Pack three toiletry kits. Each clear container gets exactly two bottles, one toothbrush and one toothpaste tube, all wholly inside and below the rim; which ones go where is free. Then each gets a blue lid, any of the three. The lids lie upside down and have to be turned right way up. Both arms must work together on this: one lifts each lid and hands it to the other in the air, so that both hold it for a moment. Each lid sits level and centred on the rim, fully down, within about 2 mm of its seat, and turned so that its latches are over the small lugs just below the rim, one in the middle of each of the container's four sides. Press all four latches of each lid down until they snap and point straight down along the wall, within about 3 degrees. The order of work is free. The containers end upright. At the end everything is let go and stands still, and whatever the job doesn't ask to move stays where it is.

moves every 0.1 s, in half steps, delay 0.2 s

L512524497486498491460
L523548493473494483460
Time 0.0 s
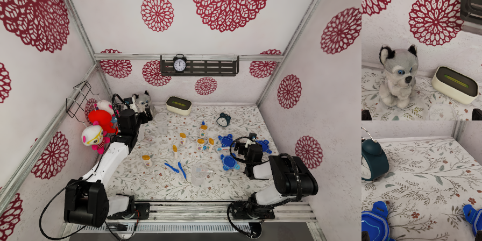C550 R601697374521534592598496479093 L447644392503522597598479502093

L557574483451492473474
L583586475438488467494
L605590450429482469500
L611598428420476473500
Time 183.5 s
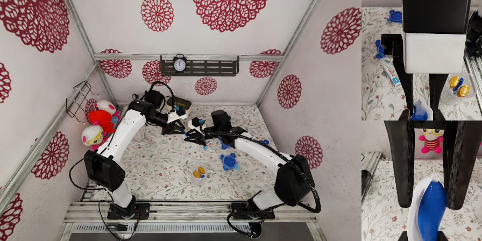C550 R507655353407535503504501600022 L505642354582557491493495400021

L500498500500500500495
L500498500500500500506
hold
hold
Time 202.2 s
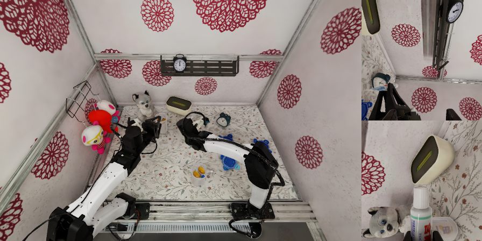C550 R508664388490538592533589467015 L475641368545508589503400508045

R441390485533500551500
R455432488521498534500 L498504499
R470456493513496524500 L497504501
R478462494510496520500 L497504501
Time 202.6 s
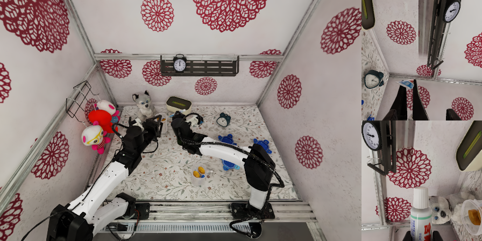C550 R497647386484515598510599486015 L476641369545506589498400508045

R480462495509496518500 L498504499
R480464495509496518500 L498506499
R480466495508496517500 L497504501
R481466493508496517500
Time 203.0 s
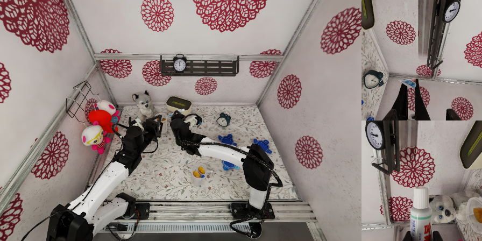C550 R496646386484514598508599487015 L476641369545506589498400508045

R483470494507496514500 L500496500
R491480496505496509500
R496490500
R498496499
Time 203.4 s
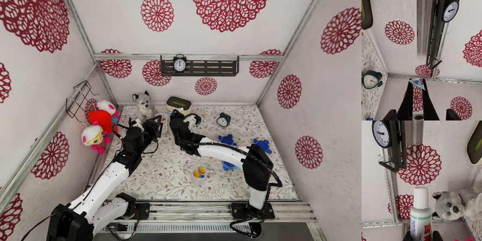C550 R494643385483510598502599490015 L476641369546504589497400506045

hold
hold
hold
hold
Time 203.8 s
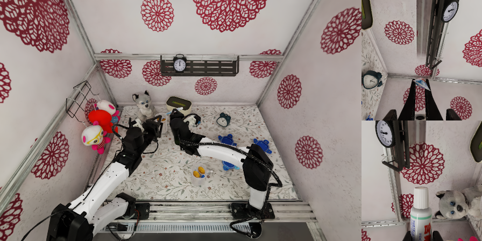C550 R494642385482509598500600491015 L476641369546504589497400506045

hold
hold
hold
hold
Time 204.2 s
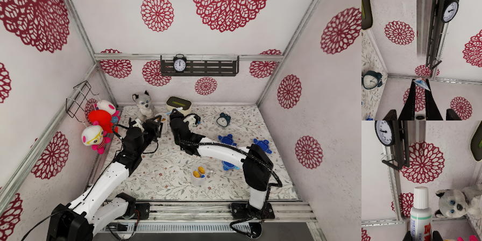C550 R494642385481509598500600491015 L476641369545504589497400506045

L500498504
L502496510502498501500
L509496519
L515490529
L521482536
L524468542509498500500
L525460541512498499500
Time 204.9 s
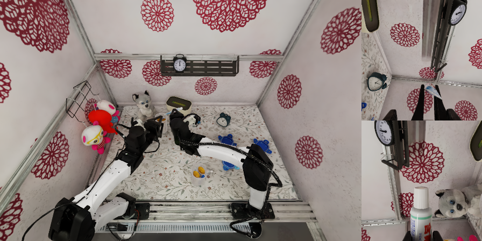C550 R494642385481509598501600491015 L477645372544509589499401510045

L524462538509500500500
L520466529509500500500
R494500495 L513468524507500499500
R486500491 L510470516508500497500
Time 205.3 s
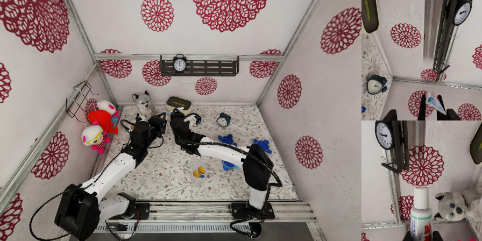C550 R495642386484509598501600491015 L481645377544509589500401510045

R485500491 L508470511508500497500
R485500491500494500500 L507472508508500497500
R485500491500494500500 L507472508507502499500
R485500491 L508472506507502499500
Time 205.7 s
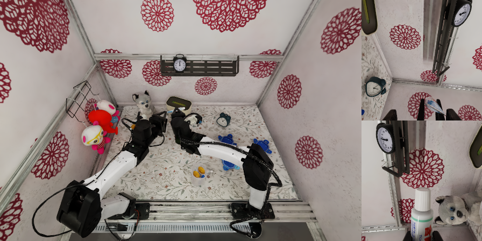C550 R496642387485509598501600491015 L481645379543509590500401510045

R485500491 L508472506508502497500
R486500491 L508474506508502497500
R486500491 L509474504508502497500
R486500491 L510474502506504496500
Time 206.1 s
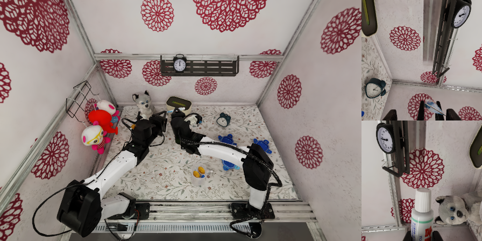C550 R496642387485509598501600491015 L481645379542509590500401510045

R488500492 L509480500505504498500
R488502492 L510480498505504498500
L508486497
R533500524500512500500
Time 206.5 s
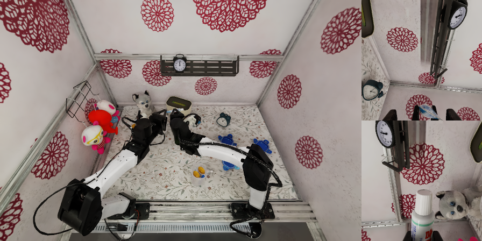C550 R492642384479509597501600491015 L481642380542507590499400508045

R540498532500516500500 L501506498
R535498525500514500500 L499506497
R523498513502510501500 L498506499
R511496505502506501500 L498506499
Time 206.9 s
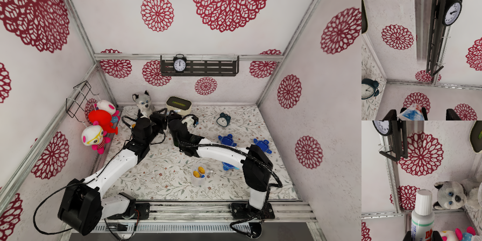C550 R490642383477510597501600490015 L482640380543505590499400506045

R506496501 L498506499
R504496502 L498506499
R502496501 L498506499
L498506499
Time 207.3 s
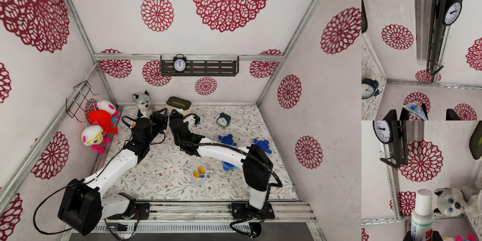C550 R493642385481510598502600490015 L482640380543505590499400506045

L498506499
L498506499
L498506499
L498506499
L498506499497500501495
